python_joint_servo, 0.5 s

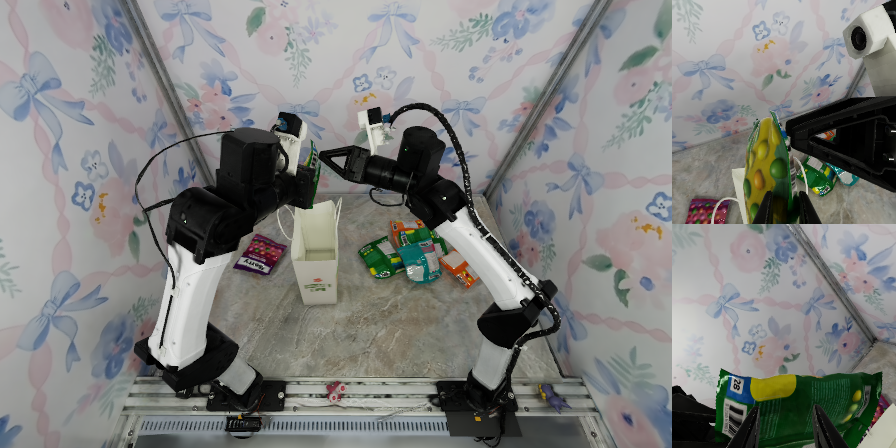R joints 39 107 127 -19 -28 42, 362 90 509, 38 92 1, 69 -28 -67, 37. L joints -33 91 142 -74 -6 -7, 310 131 513, 83 -40 -39, -41 -91 6, 18. Camera -116 78 887, 62 -1 -78, 0 -100 1
right.servo_j([0.689, 1.869, 2.223, -0.339, -0.493, 0.732])
right.gripper.move(0.037)
left.servo_j([-0.575, 1.588, 2.482, -1.294, -0.113, -0.120])
left.gripper.move(0.018)

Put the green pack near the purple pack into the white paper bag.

right.servo_j([0.564, 1.552, 1.899, -0.713, -0.450, 0.511])
right.gripper.move(0.044)
left.servo_j([-0.809, 1.574, 2.397, -1.216, -0.622, -0.264])
left.gripper.move(0.016)
